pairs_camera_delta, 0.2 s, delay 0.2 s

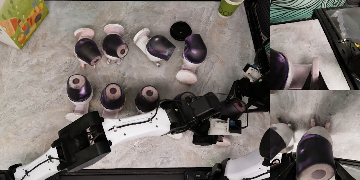R 321 50 750, -37 53 77, 91 35 20, 67. L 271 153 763, 74 46 49, -26 87 -42, 12. Camera 828, 2 -37 -93

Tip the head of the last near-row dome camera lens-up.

R: position x=-15 y=+6 z=-2 rotation rx=+1.4 ry=+32.1 rz=+15.5 grip=-20 | L: position x=-1 y=+0 z=+0 rotation rx=+0.1 ry=-0.4 rz=+0.1 grip=-12
